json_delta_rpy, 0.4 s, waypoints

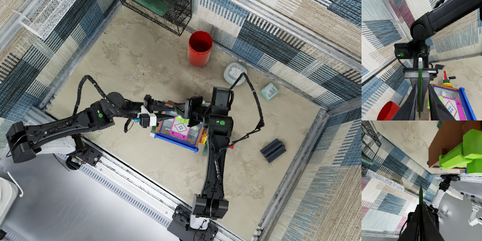R 346 2 279, -12 86 -49, -78 -39 -50, 7. L 301 -2 342, 45 -89 -3, -79 -39 -47, 21. Camera 163 -126 1189, 16 9 -98, 53 -85 0

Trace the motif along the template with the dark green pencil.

{"right": {"rotation": {"roll": -0.1, "pitch": 0.3, "yaw": 0.1}, "grip": 0.00}, "left": {"position": {"x": -5.9, "y": 35.7, "z": -9.7}, "rotation": {"roll": 3.8, "pitch": 12.8, "yaw": 1.2}, "grip": 0.24}}
